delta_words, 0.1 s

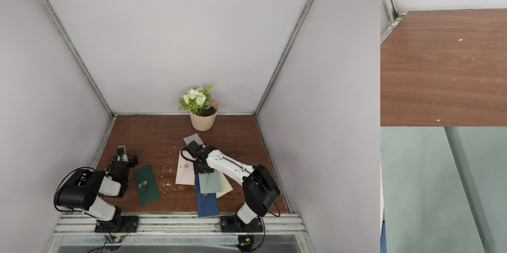R 68 818 355, 6 98 17, 99 -8 11, 54. L -388 808 456, -23 23 95, 97 9 21, 91. Camera 903, 0 77 63, 100 1 0

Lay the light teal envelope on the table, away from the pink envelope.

R right 36 down 6 away 12 tipaway 0 close 4 L right 0
